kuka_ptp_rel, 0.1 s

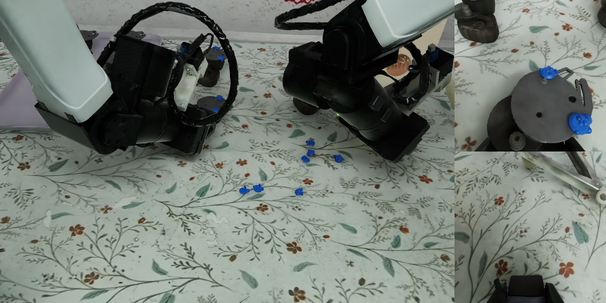R joints 35 110 62 -51 46 101, 308 -230 52, 36 -64 -68, -87 -49 0, 29. L joints -31 114 38 42 -3 -1, 384 78 23, 73 -40 -55, -49 -87 -1, 54. Camera -141 37 413, 76 -2 -65, -1 -100 3

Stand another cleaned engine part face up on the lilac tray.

R: GRIP(0.0)
L: PTP_REL {A1 0.64, A2 -0.61, A3 -0.09, A4 -1.28, A5 5.69, A6 3.08}
L: GRIP(13.5)
